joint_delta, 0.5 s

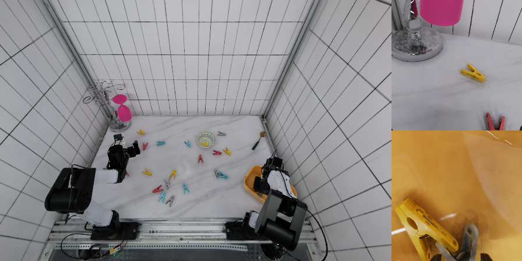R joints -27 73 35 -45 1 -7, 178 -402 32, 10 -8 -99, -34 -94 4, 32. L joints -1 91 27 45 -10 -8, 412 321 118, 94 14 -31, 17 -98 8, 92. Camera -134 -63 887, 64 0 -77, 0 -100 0

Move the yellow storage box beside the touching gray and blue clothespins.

R538506596408503579501
